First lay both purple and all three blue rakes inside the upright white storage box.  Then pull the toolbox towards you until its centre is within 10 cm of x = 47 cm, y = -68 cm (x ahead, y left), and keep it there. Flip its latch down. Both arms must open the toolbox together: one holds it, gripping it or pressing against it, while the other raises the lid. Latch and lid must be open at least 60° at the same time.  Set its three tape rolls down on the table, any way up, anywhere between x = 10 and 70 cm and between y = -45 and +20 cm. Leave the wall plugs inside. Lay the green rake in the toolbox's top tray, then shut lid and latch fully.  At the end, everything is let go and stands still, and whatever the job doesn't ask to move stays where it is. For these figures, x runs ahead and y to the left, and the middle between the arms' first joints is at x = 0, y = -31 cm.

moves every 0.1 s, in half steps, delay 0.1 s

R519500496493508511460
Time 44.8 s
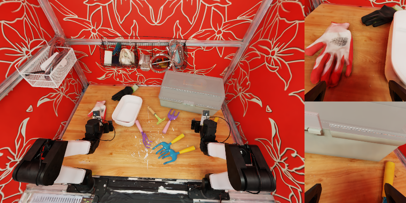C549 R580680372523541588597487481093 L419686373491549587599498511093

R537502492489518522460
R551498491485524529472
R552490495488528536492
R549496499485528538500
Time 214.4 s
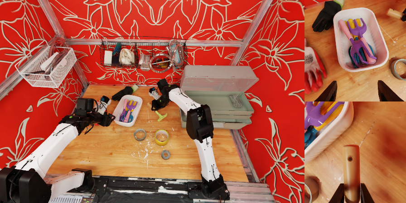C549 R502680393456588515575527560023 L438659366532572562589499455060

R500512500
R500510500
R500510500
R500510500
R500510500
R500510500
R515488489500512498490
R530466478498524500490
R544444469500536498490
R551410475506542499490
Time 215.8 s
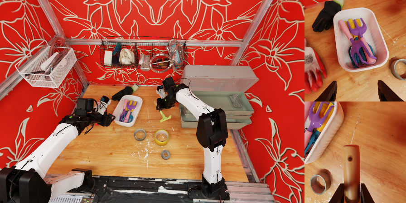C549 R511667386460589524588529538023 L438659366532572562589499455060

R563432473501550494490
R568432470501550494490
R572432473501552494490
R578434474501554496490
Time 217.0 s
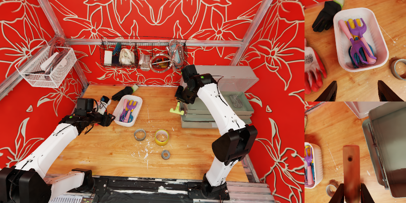C549 R540640381487590543590528468023 L438659366532572562589499455060

R598450502504556493490
R598464503500558492490
R599484508495558493490
R600494512494558492490
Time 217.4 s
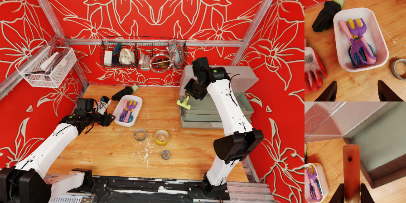C549 R552631382498588548580530448023 L438659366532572562589499455060

R602506513495556493490
R602512513496554491490
R597522514498550491490
R592530521500548492490
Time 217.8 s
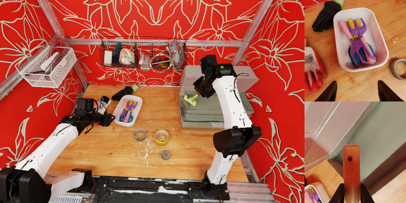C549 R568631385511590543561528426023 L438659366532572562589499455060

R585542523500542492490
R582552527500540490490
R580562528500536490490
R577562532500536490490
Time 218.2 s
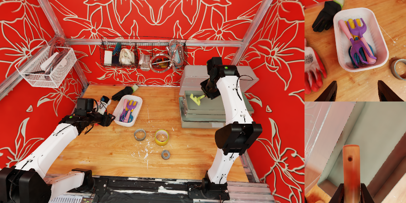C549 R579637387520590538545527415023 L438659366532572562589499455060

R558542525502526490490
R546542523504520491490
R537544517504516491490
R532540511502514490490
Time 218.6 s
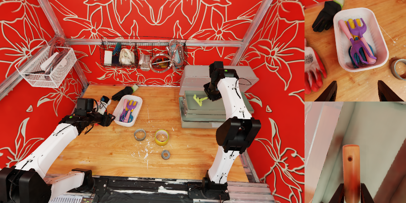C549 R587646390524591535534526410023 L438659366532572562589499455060

R528528510505510489490
R523520509507508487490
R519522506505506489490
R518514502505504489490
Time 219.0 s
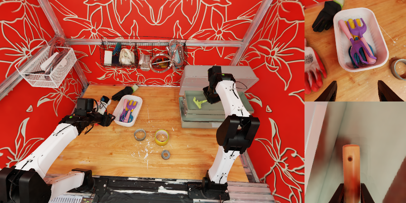C549 R588653391525591533531524408023 L438659366532572562589499455060

R516498504507504489490
R516498502507504489490
R516496500507504489490
R515500497507504489490
